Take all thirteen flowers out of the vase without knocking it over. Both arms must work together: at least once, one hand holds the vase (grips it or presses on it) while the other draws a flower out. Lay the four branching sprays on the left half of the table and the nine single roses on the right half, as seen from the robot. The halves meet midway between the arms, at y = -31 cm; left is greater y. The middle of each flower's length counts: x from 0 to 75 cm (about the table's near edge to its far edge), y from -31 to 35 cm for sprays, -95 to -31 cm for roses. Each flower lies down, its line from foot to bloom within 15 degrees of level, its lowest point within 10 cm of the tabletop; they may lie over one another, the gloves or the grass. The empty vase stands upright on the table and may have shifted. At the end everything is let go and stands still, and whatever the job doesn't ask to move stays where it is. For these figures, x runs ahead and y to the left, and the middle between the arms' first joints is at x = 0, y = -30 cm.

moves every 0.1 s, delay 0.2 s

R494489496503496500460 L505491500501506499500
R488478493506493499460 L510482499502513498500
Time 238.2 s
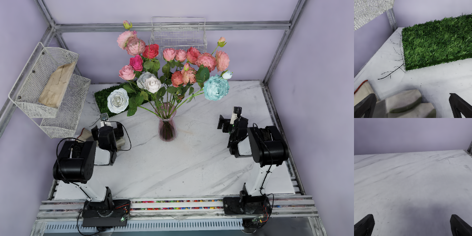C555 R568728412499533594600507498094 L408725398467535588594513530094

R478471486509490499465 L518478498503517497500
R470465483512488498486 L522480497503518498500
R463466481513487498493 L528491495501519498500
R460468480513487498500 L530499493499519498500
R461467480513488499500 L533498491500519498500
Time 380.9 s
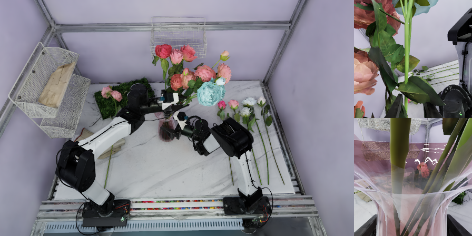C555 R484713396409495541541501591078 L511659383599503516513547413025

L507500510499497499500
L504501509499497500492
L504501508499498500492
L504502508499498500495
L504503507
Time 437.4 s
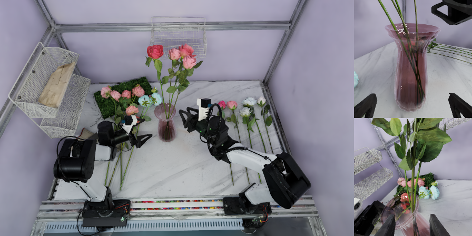C555 R507682390435504576570544557041 L464708384590509543544499410093

R500496500 L500502500
R500496500 L499502500
R500496500
R499497500
R500497500
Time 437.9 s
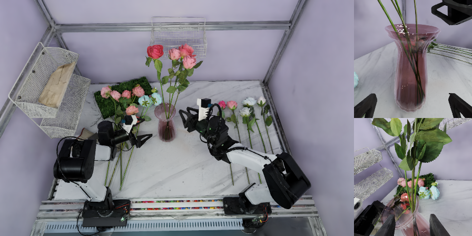C555 R507682390435503576570543557041 L464708384590510543544498410093

R500497500
R500498500
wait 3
L508504505
L516507511500500498500
L528508518501500497500
L533507521501499496500
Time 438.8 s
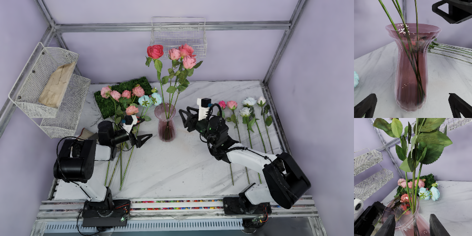C555 R507681390435503576569543558041 L466709384590510543543499410093

L526501518502498496500
L521496517503497496500
L518497516502497496500
L518500515501498496500
L514502510500498496500
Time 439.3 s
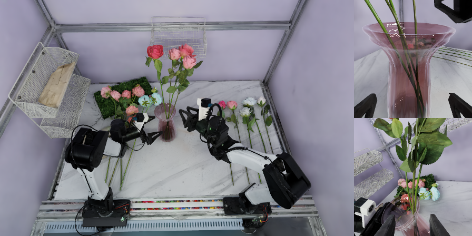C555 R507681390435503576569543558041 L477710390590506542543500410093

L510503508500498497500
L509502508500498497500
L510502508500499497500
L510503507
L507504505
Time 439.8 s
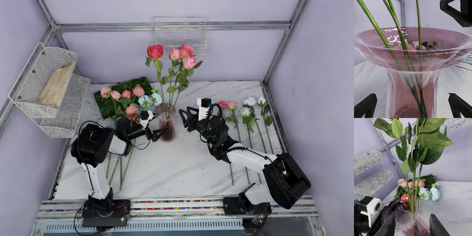C555 R507681390435503576569543558041 L483710394590503543543500410093

L507504505
L508504505499499498500
L508505505
L505506503499500498493
L502506503499500498493
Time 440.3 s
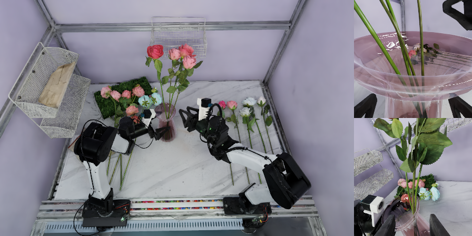C555 R507681390435503576569543558041 L486709395590502543543500410092

L501505502499499498486
L501505502499499499486
L501504501499500499486
L501505501499500499486
L500505501498500499486
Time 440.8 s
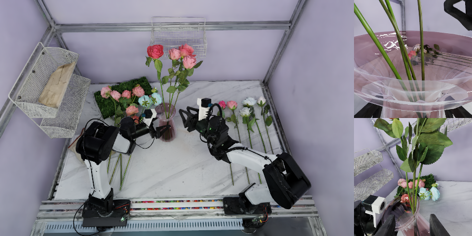C555 R507681390435503576569543558041 L486710395590500543543500410074

L500505501498500500493
L500505501498500500493
L500505501498500500493
L500505500
L500505500
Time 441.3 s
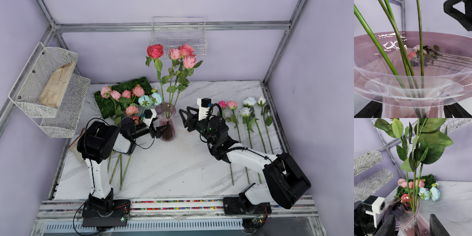C555 R507681390435503576569543558041 L486710395590499543543500410074

L500505499
L500504499
L500504499
L500504499
L500504499
L500504499
L500504500
L500504499
L499504500
L499504500
R499494508500499501500 L500504499
R499487515 L500504499
R492486527 L500504499
R484496536497500500500 L499504500
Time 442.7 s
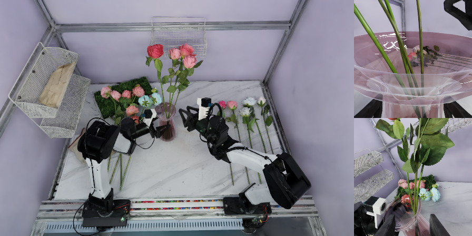C555 R506677390435500576568543559041 L486710396590499543543500410074

R478512537494499498500 L499503500
R476520533493499498500 L500503499
R480519527494500498500 L500503499
R483516523495500499500 L500503499
R489515518496500499500 L500503499
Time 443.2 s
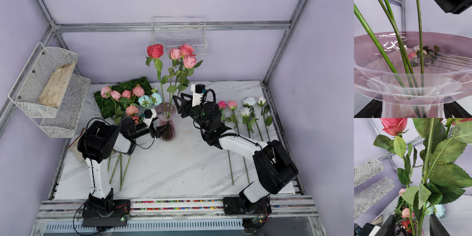C555 R499673403435498576568543560041 L486710396590499543543500410074

R491515514496500499500 L500503499
R494516509495500499500 L500503500
R496515507496500499500 L499502500
R497515505495500499479 L500502500
R498516505495500498479 L500503499
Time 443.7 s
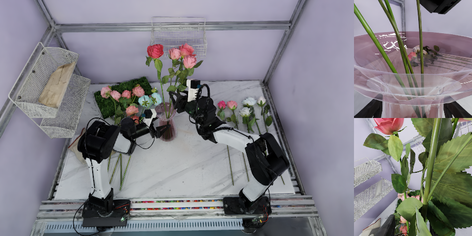C555 R496672408435498576568543560041 L486710396590499543543500410074

R498516505495500498489 L500502499
R498517504495500498500 L500502499
R498516504496500499500 L500502499
R499512502497500499500 L500502500
R500505501498500500480 L499502500
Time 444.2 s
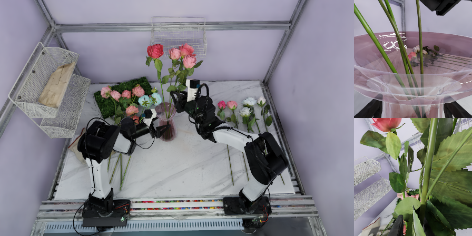C555 R495675408435500576568544559021 L486710396590499543543500410074

R501501500500500500480 L500502500
R501499500500500500494 L500502500
L500502499
L500502500
L500502500
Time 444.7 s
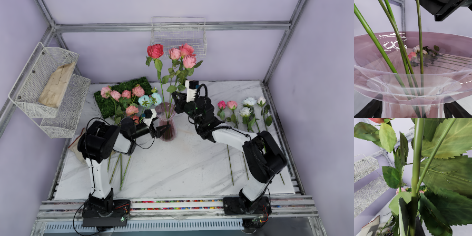C555 R495676409435502576568545558001 L486710396590499543543500410074

R504489501 L500502500
R507478504 L500502500
R512460507 L500502499
R517442508 L500502500
R522428509503500501500 L500502500
R523424507503500501500 L500502499
R523431507 L500502499
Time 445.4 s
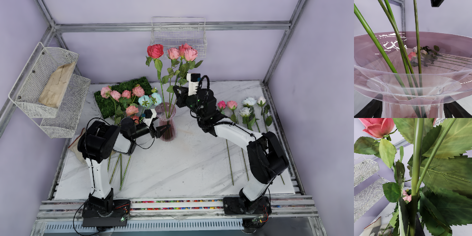C555 R498664413434502576568546557001 L486710396590499543543500410074

R521440507 L500502500
R520448506498499497500 L500502500
R518452505497499497500 L500502500
R514462507496499497500 L500502500
R511472510495498496500 L500502500
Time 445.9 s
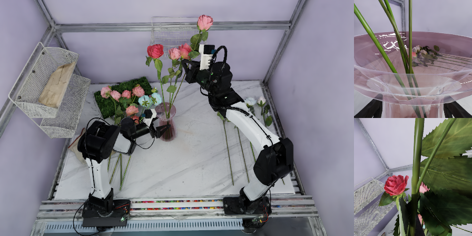C555 R508633417436496576567545559001 L486710396590499543543500410074

R509482511494498496500 L500502499
R510485511493499496500 L500502500
R506494507494499496500 L500502500
R502502503496499497500 L500502500
R499510501496499497500 L500502500
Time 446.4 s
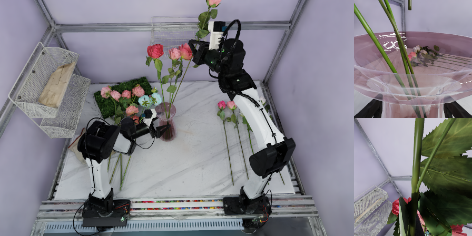C555 R513617421435497576567545559001 L486710396590499543543500410074

R498511502497499498500 L500502500
R499508503 L500502500
R499505503 L500502499
R499505503
R500504503 L500502500
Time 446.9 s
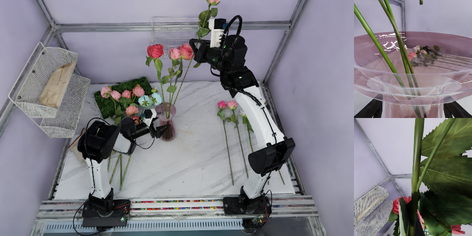C555 R513619421434501575567546558001 L486710396590499543543500410074

R500502502 L500502500
L500502500
L500502500
L500502500
L500502500
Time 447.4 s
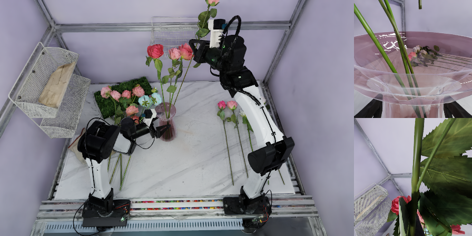C555 R513619421434501575567546558001 L486710396590499543543500410074

R503501500496501497500 L500502499
R505502501492502495500 L500502500
R511514499487504492500 L499502500
R517528495483506490500 L500502500
R519543492481506489500 L500502499
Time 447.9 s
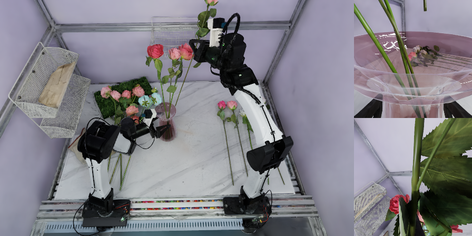C555 R513620422435507575569546556001 L486710396590499543543500410074

R520548491481506489500 L500502499
R520546489483506490500 L500502499
R520543486485506491500 L500502499
R520535483488506492500 L500502499
R520530481490505492500 L500502500
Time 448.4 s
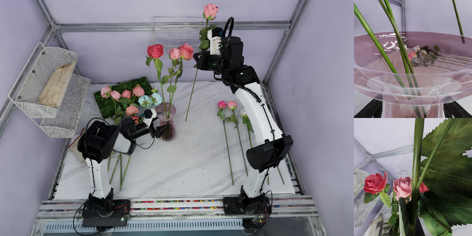C555 R519641422442536573579548539001 L486710396590499543543500410074

R516514484494504495500 L500502500
R516515486494504494500 L500502499
R516520486493504494500 L500502500
R518530484490504492500 L500502499
R515521486493503494500 L500502499
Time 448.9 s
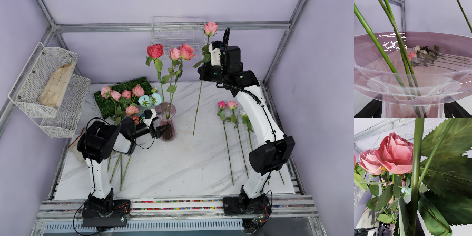C555 R523655419448551569584546529001 L486710396590499543543500410074

R514520486493503494500 L500502499
R514522485492503493500 L499502500
R516529483490503492500 L500502500
R514519486493503493500 L500502499
R515522486492503493500 L500502499
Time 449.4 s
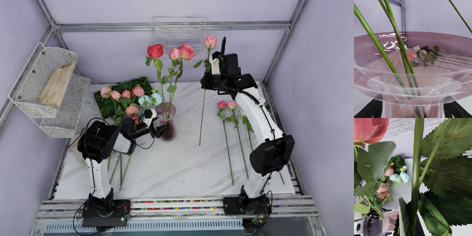C555 R527669415455565561588542521001 L486710396590499543543500410074

R515524486491503492500 L500502500
R516533485488503491500 L500502500
R517539484486503490500 L500502499
R516543484485503489500 L500502500
R516546485484502489500 L500502500
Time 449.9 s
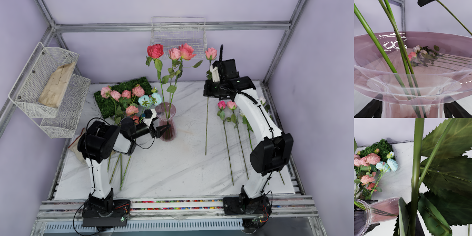C555 R532680411462576554592536514001 L486710396590499543543500410074

R515550485483502488500 L500502500
R516550485483502488500 L500502500
R516547484484502488500 L500502500
R516547484484502488500 L500502500
R516546483484502488500 L500502500
